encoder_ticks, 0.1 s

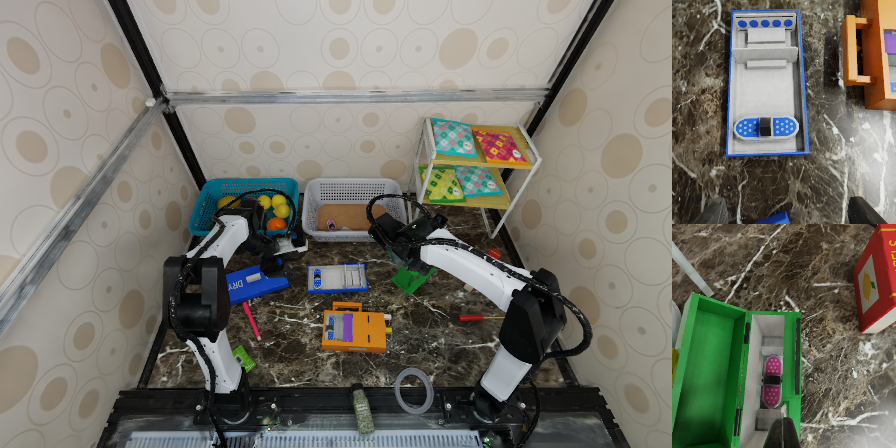R joints 40 100 87 -69 44 81, 339 -180 186, 48 -48 -73, -70 -71 0, 1. L joints -2 105 81 -65 40 88, 340 186 129, -1 -64 -77, -100 -1 2, 65. Camera -122 65 875, 64 0 -77, 0 -100 0
2501,3190,3032,1258,2545,2972,1,2026,3240,2971,1307,2498,3045,65

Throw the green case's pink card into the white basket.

2501,3184,3167,1166,2571,2930,0,2026,3240,2971,1307,2498,3045,66
